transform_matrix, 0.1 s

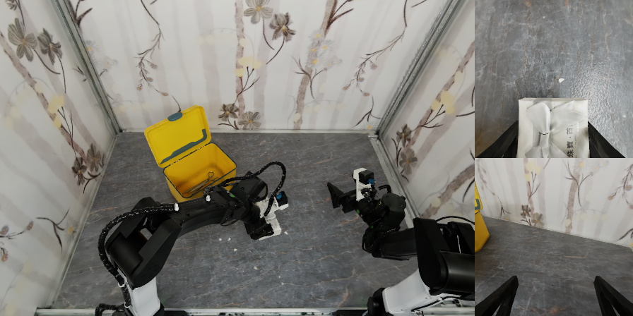R 380 -276 142, 93 35 -13, 35 -94 2, 91. L 270 -25 78, 12 -56 -82, -96 -27 4, 73. Camera -137 79 879, 64 -1 -77, -1 -100 1
right matrix: 0.112 0.354 0.929 0.380 0.068 -0.935 0.348 -0.276 0.991 0.024 -0.129 0.142; gripper: 0.091
left matrix: 0.240 -0.963 0.124 0.270 -0.782 -0.267 -0.563 -0.025 0.576 0.038 -0.817 0.078; gripper: 0.073

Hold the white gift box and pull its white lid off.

right matrix: 0.070 0.659 0.749 0.370 0.106 -0.751 0.651 -0.202 0.992 0.034 -0.122 0.142; gripper: 0.090
left matrix: 0.017 -1.000 0.011 0.291 -0.674 -0.019 -0.738 -0.013 0.738 0.006 -0.674 0.126; gripper: 0.070
